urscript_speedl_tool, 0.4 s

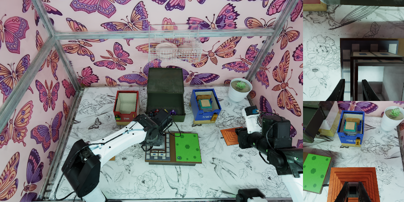R 348 632 361, -11 67 74, 99 0 15, 16. L -10 769 391, 1 95 30, 100 0 -4, 26. Camera 906, -1 77 64, 100 1 0

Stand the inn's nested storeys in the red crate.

speedl(in_tool([0.000, 0.000, 0.000, 0.00, 0.00, 0.00]), a=5) # right
rq_move(228) # right
speedl(in_tool([0.001, -0.001, 0.002, 0.00, 0.00, 0.00]), a=5) # left
rq_move(193) # left
